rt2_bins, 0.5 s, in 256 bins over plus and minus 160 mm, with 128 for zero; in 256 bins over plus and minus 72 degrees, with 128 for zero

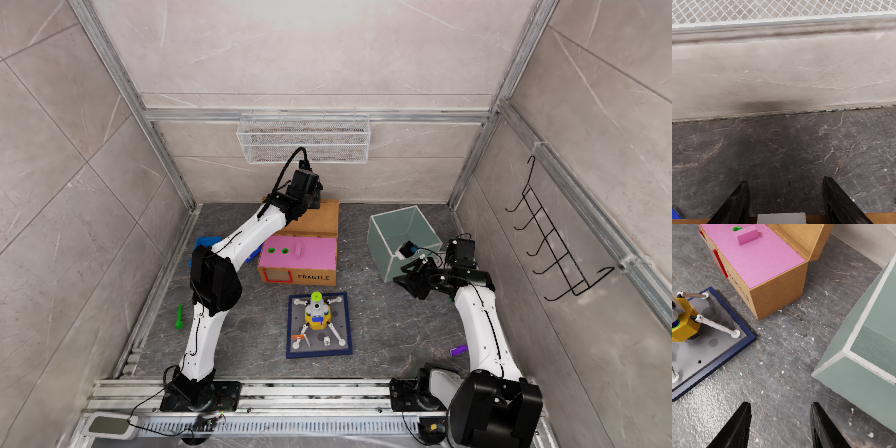R 271 -245 203, 48 60 -64, 78 -62 0, 41. L 561 40 244, 82 -5 -56, -6 -100 1, 49. Camera -131 -48 905, 65 -1 -76, 0 -100 1

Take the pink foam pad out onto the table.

0 128 128 128 128 128 128 148 128 128 128 128 128 128 122
